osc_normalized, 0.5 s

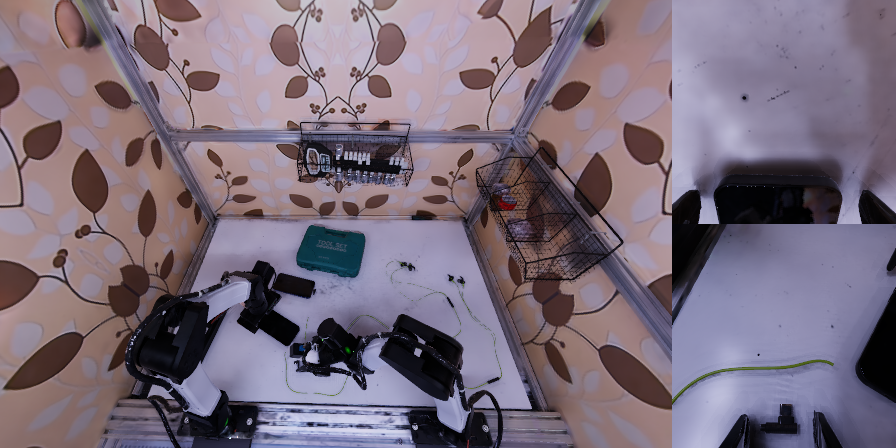R 149 105 13, -9 82 -57, 99 11 0, 33. L 288 246 19, 4 6 -100, 88 -47 1, 92. Camera -58 -25 896, 65 3 -76, 3 -100 -2

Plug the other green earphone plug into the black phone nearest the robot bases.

[0.003, 0.002, 0.002, 0.000, 0.000, 0.000, 0.31, 0.000, 0.001, 0.003, 0.000, 0.000, 0.000, -0.95]
